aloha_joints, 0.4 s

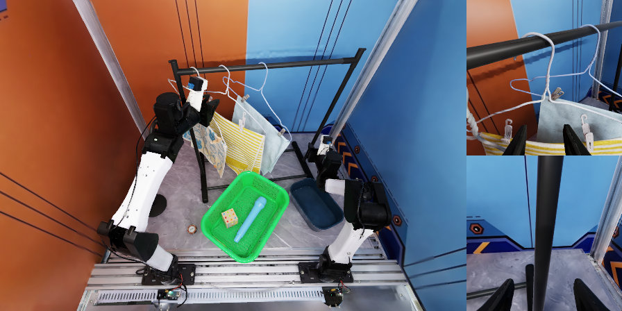R joints -7 105 50 49 -3 0, 513 -360 182, 99 -8 -9, -8 -100 0, 59. L joints -16 90 106 -17 18 6, 432 121 500, 82 -57 -1, -57 -82 -12, 37. Camera -129 54 877, 64 -1 -77, -1 -100 0
[-0.279, 1.564, 1.850, -0.300, 0.311, 0.109, 0.40, -0.124, 1.839, 0.875, 0.856, -0.047, -0.006, 0.63]

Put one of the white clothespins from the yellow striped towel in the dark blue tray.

[-0.285, 1.639, 1.962, -0.350, 0.327, 0.078, 0.39, -0.124, 1.839, 0.875, 0.856, -0.047, -0.006, 0.64]
